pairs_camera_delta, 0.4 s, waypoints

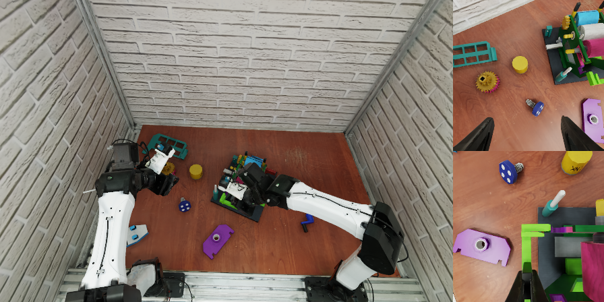R 32 185 817, -50 35 80, 40 -72 56, 9. L -197 80 757, 35 1 94, 84 45 -31, 72. Camera 905, 4 -61 -79

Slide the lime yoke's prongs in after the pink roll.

R: position x=+4 y=-1 z=+5 rotation rx=-0.3 ry=+0.3 rz=-0.2 grip=-9 | L: position x=+0 y=+0 z=+0 rotation rx=-0.1 ry=+0.0 rz=+0.0 grip=+1
